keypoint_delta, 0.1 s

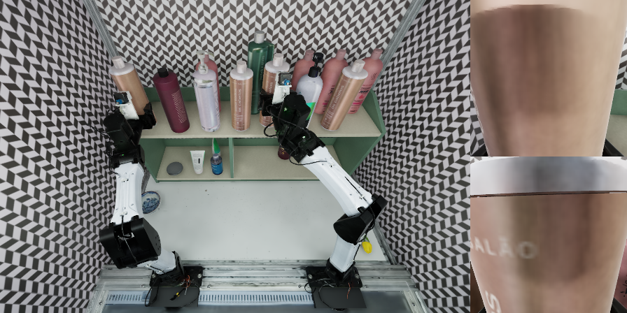R 127 373 593, -8 -11 99, 100 0 8, 73. L -357 431 590, -8 -9 99, 100 -1 8, 73. Camera 899, -1 78 63, 100 1 0

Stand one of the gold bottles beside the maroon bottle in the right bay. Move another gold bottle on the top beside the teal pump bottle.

R498501494541501503461502496 L501502490459497496539495503
